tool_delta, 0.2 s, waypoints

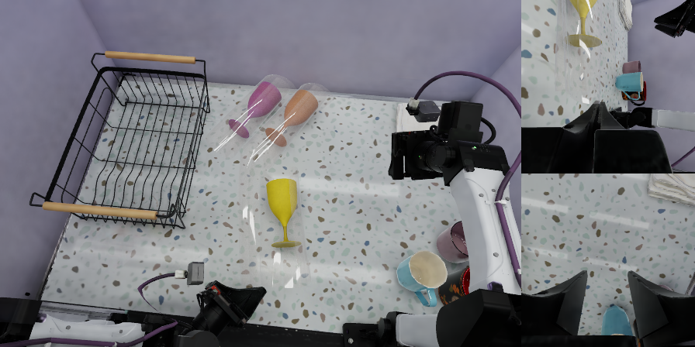R 328 685 350, -5 84 54, 100 0 9, 56. L -7 755 91, 60 26 76, 42 -91 -2, 1. Camera 867, 0 90 44, 100 0 0

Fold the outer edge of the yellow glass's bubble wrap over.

R500500500500500500499 L494508498497497498499
